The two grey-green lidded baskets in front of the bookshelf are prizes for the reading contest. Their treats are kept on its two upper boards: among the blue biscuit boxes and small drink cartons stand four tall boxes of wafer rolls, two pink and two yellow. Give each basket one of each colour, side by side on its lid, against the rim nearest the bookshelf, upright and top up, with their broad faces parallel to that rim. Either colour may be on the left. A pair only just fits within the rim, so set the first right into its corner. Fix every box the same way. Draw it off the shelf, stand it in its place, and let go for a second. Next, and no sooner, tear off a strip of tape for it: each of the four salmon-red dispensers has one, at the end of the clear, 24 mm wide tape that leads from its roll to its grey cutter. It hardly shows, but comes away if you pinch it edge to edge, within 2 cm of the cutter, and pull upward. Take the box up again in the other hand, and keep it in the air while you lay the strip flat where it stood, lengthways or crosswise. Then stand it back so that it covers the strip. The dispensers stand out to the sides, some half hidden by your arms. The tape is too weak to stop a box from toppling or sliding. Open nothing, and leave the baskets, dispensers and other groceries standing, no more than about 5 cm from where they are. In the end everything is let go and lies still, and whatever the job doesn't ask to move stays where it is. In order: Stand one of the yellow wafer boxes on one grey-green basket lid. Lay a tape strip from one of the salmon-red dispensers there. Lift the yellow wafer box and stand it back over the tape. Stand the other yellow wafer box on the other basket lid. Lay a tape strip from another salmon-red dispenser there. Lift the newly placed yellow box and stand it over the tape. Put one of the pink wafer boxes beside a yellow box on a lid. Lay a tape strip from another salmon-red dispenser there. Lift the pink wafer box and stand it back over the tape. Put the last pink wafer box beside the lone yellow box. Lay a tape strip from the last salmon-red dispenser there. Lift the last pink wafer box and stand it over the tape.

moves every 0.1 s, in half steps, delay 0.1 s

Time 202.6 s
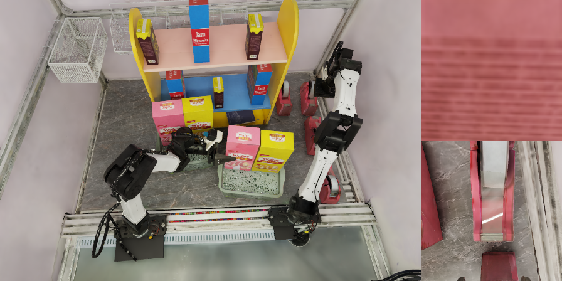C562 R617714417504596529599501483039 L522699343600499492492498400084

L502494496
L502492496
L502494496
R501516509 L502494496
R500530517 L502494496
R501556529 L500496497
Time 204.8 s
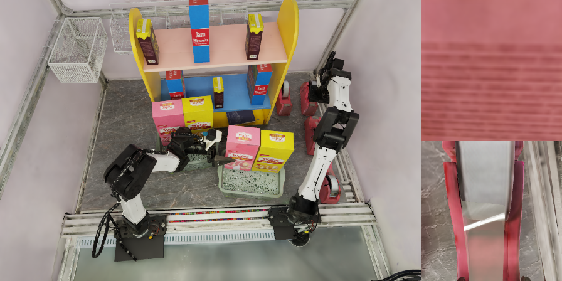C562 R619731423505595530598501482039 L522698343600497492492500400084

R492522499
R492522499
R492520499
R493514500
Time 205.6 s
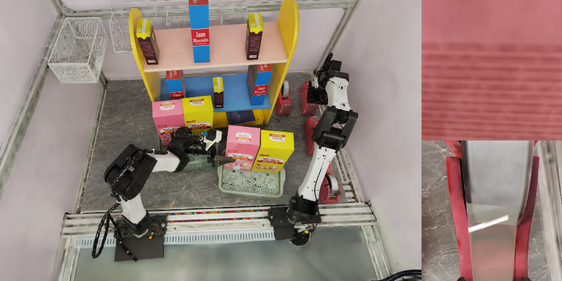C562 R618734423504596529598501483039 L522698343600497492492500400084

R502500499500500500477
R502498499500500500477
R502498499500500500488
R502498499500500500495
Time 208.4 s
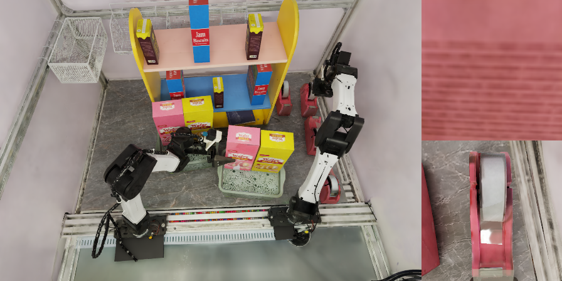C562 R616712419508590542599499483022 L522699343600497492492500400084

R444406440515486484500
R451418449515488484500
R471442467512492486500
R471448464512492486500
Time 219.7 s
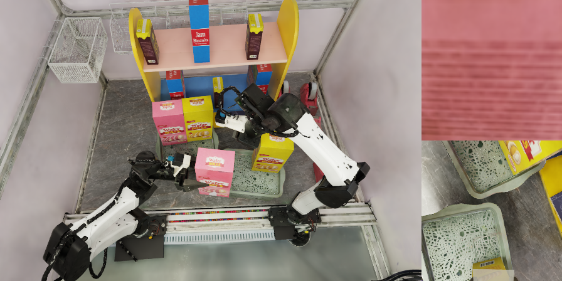C562 R519679345470594519529490595023 L498680311600497491491498400061

R480554507492486476500 L499494498
R488568504492488471500 L500494500
R497580500491488467500
R502584496491488467500
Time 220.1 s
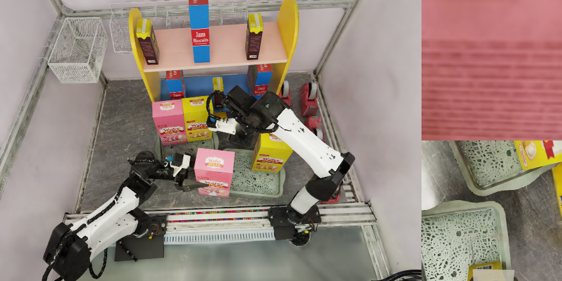C562 R517687346480597514523491597023 L498679311600496491491499400061

R506590495491490467500
R514590495492490471500
R517590493492492471500
R520590493494492475500
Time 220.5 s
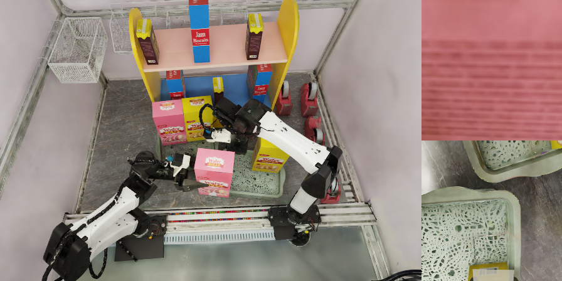C562 R519702344495600507518494598023 L498679311600496491491499400061

R520586493495492479500
R521580495496492481500
R513554498498494487500
R508544501500496493500
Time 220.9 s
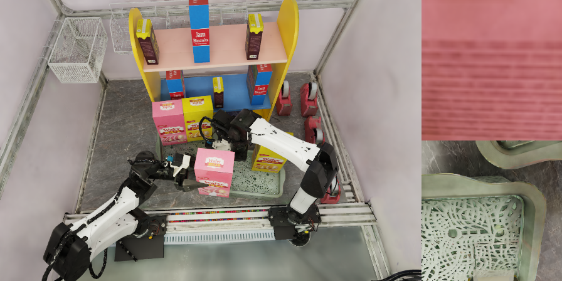C562 R522715343504600505515495599023 L498679311600496491491499400061

R506542501499496496500
R507542500498496494500
R507534500
R506524501
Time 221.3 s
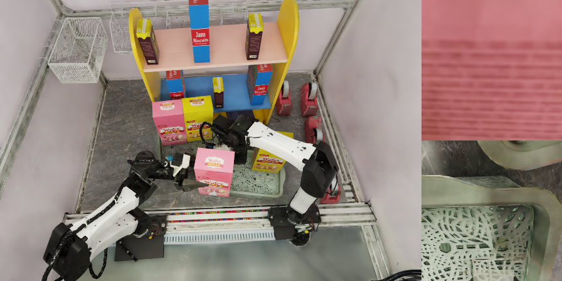C562 R522721343504600505514494599023 L498679311600496491491499400061

R506524498
R506522498
R508522497
R509522499
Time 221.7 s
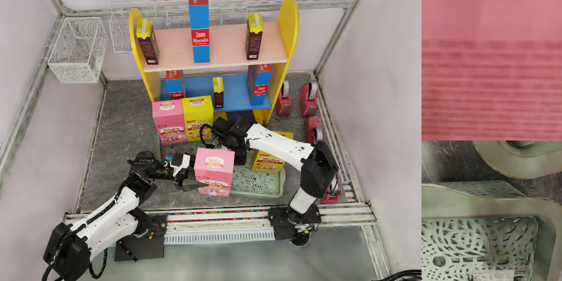C562 R522724343504600506514494599023 L498679311600496491491499400061

R510520497
R509516496496498495500
R509510496496498495500
R509506496496498495500
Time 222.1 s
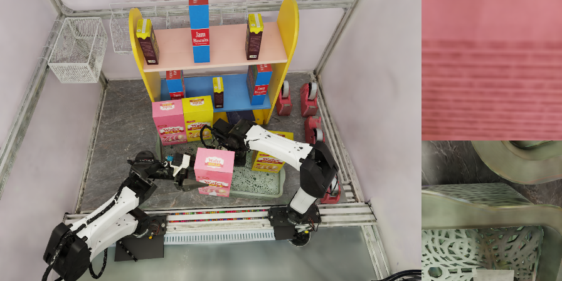C562 R522726343503600506513494599023 L498679311600496491491499400061

R509506496498498494500
R511506495497500492500
R511506495495500494500
R510504493495500494500
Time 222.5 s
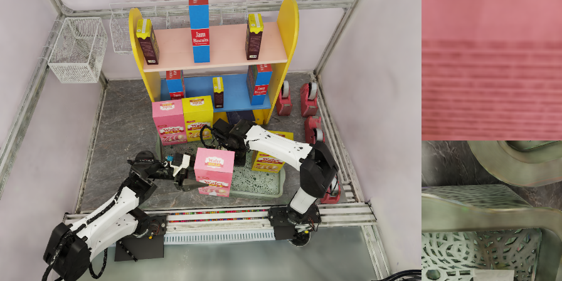C562 R522726343503600506513493599023 L498679311600496491491499400061

R510504493495500494500
R508504494
R505502496
hold
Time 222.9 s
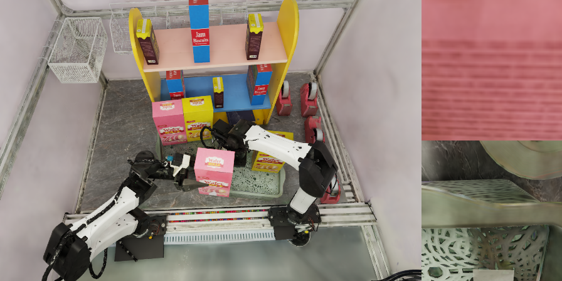C562 R523726342506600504513495599023 L498679311600496491491499400061

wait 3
R497498502
hold
R497498502
R497498502
R497498502
R497496502501500502514
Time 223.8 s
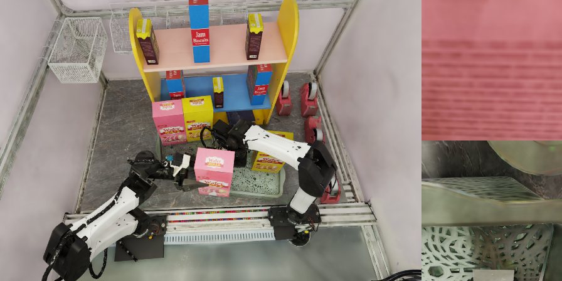C562 R523727342507600504513495599023 L498679311600496491491499400061

R497498502501500502509
hold
hold
hold
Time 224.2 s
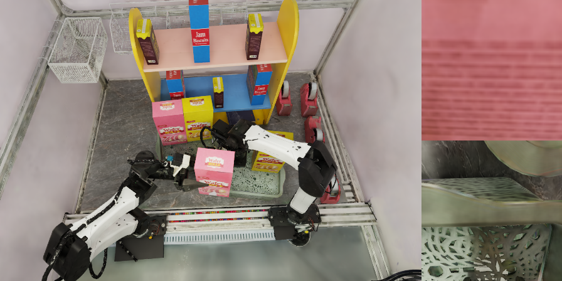C562 R523726342506600504513495599032 L498679311600496491491499400061

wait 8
R500484500
R502470499
R499444498
R498424494
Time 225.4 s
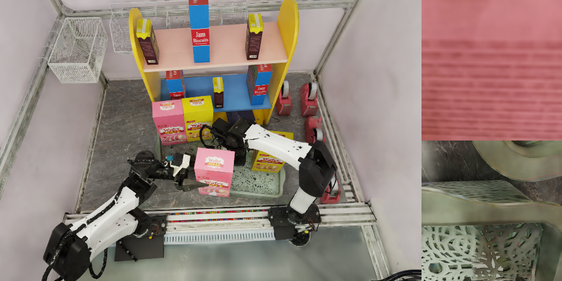C562 R522723344504600506513494599032 L498679311600496491491499400061

R503442490
R503442490497502500500
R503444488496502501500
R495432494497502507500
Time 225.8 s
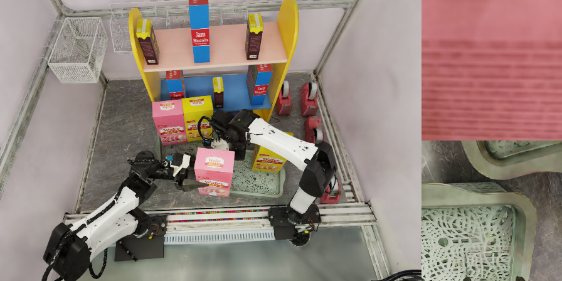C562 R520711345501600508514492599032 L498679311600496491491499400061

R492424496499504513500
R495424494499506516500
R496428491497506517500
R497422490499508523500
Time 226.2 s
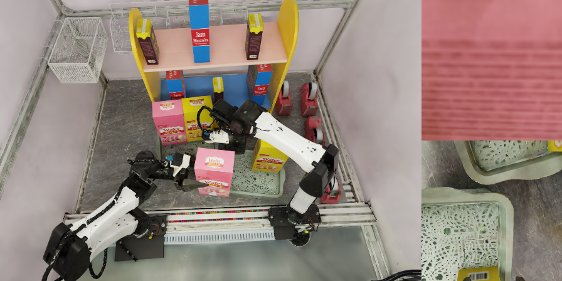C562 R517698347492599513514489598032 L498679311600496491491499400061

R505416489500510527500
R506420488501510529500
R516414478503510535500
R523410471504512536500
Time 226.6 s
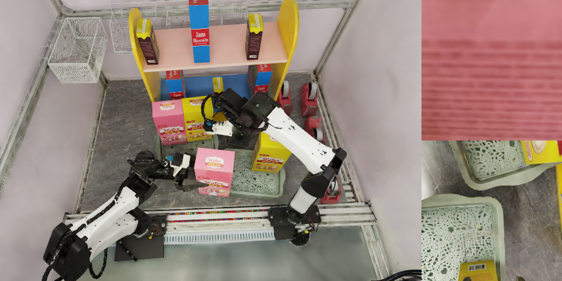C562 R517685347479596517520488597032 L498679311600496491491499400061

R522428472501510532500
R523432461502512533500
R524440448502512533500
R521454450501510529500
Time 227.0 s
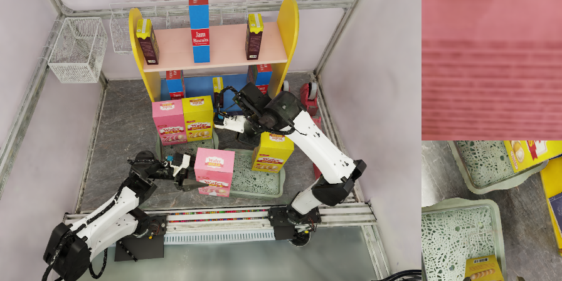C562 R522673342466592522527487595032 L498679311600496491491499400061

R519460441502512530500
R515468432501516529500
R513474429501516529500
R520476429504520529500 L508504511
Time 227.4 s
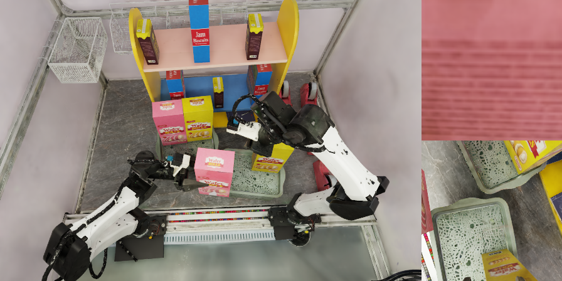C562 R526669332457587525531489594032 L498679311600496491491499400061

R529484434504524529500 L515506521
R529490442504526526500 L520504528
R536498447503530528500 L531504542505500496490
R540504453501532529500 L540502552509500496490
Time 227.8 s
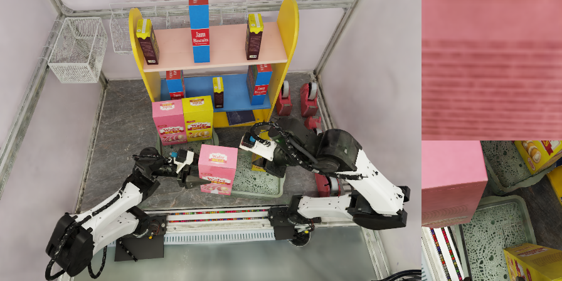C562 R533667316448580529536490593032 L502682317600499491491494401061

R535508470499532526500 L538496549511500495490
R529502486499530523500 L540496552513500493490
R523502498497530520500 L540498555514500492490
R520508500498526514500 L543502555513500493490
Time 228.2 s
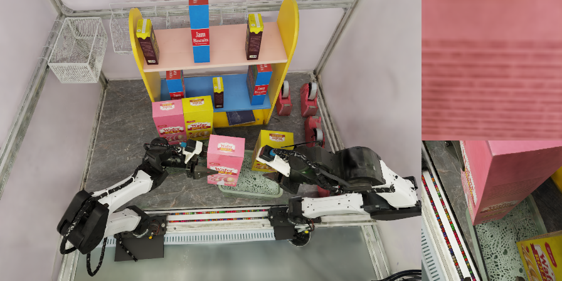C562 R538667311442575532543494590032 L509684327600499491491494401061

R515506504498522511500 L540506552511500495490
R511502512499518508500 L535504544513502493490
R506502515499516506500 L531504539511502492490
R502502513501512504500 L528506532510502493490
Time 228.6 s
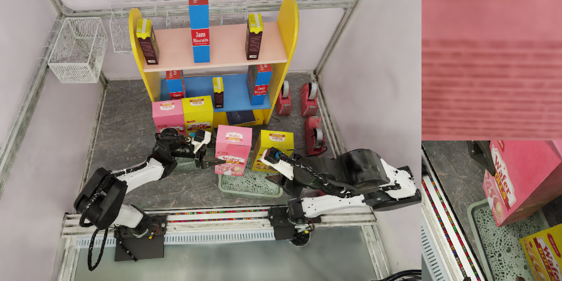C562 R540668311442574535547496588032 L514687336600498492491495400061

R500502507501508504500 L519502519508500494490
R500502507501508504500 L515498514506500495490
R499500506501506504500 L514500512506500495490
R497498502 L515504514
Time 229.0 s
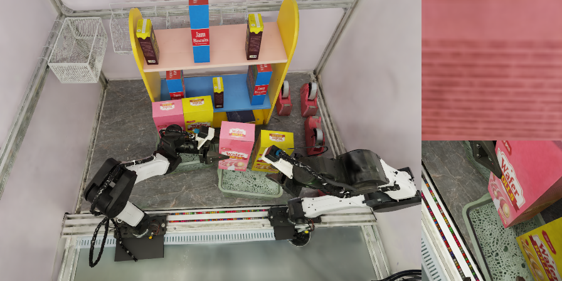C562 R540668312443573537550496586032 L516687339600497492492498400061

R496496501 L514510512
R494496499 L513510511
R496496501 L513508511
R497498500 L511508509
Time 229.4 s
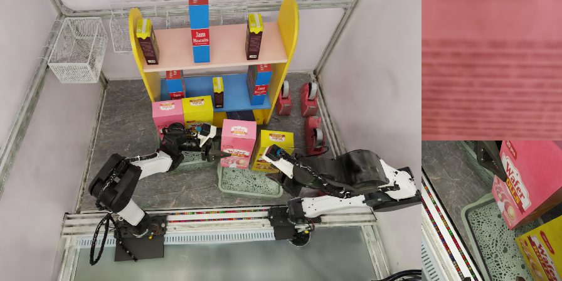C562 R540668312442573538551496586032 L518689341600496492492498400061

L509506506
L507504500
L505502496
L505502496
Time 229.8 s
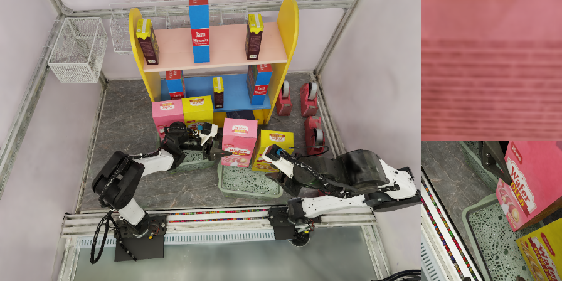C562 R540668312442572538551497586032 L518689342600496492492498400061

L503502498
L503502498
L503502498
L502502496
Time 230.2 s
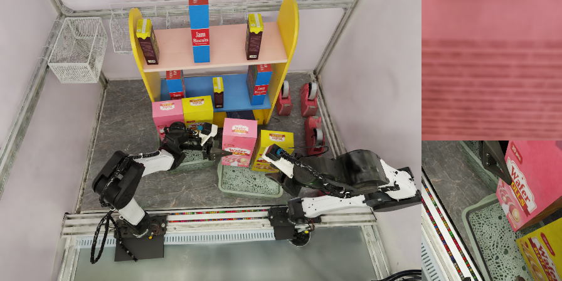C562 R540668312442572538551497586032 L518689343600496492492499400061

L502502496
L502502496
L502502496
L500502497
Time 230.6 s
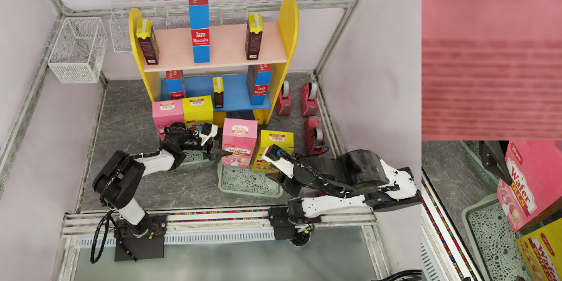C562 R540668312442572538551496586032 L519689342600496491491499400061

L502502499
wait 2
L508510494499500498490
L515516487502498496490
L518520487501498494490
L511520492498496494490
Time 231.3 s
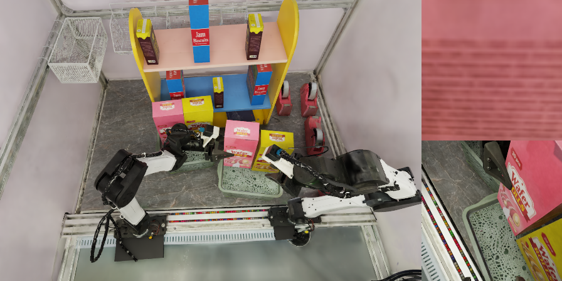C562 R540668312442572537551497586032 L521690340599494490490501401061

L504516499499496496490
L503514500
L503516498
L502522499
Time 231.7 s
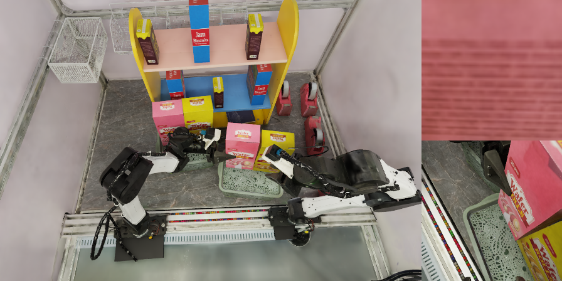C562 R540668312442572537551497586032 L522692340599492490490502400061

L502528499
L500532497
L500534497497498502490
L500534497498498504490
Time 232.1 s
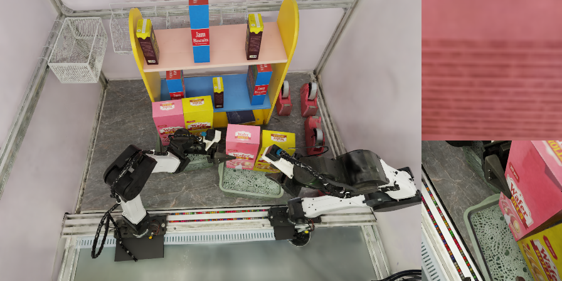C562 R540668312442572537551497586032 L522695341599492491491502400061

L500530497
L499528496499498506490
L501524494499498506490
L499520496
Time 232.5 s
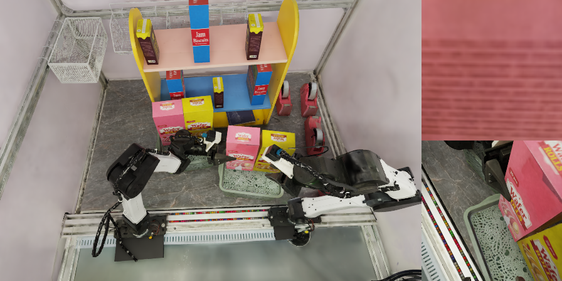C562 R540668312442572537551497586032 L522697341599493491491502400061

L499520496497498507490
L499520496496498505490
L498518497496498505490
L498516497496498505490
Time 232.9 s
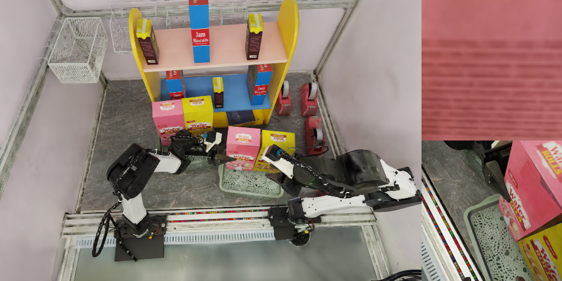C562 R540668312442572537551497586032 L522698341599494491491502400061

L498510504496498505490
L497504510
L497504517
L498504521
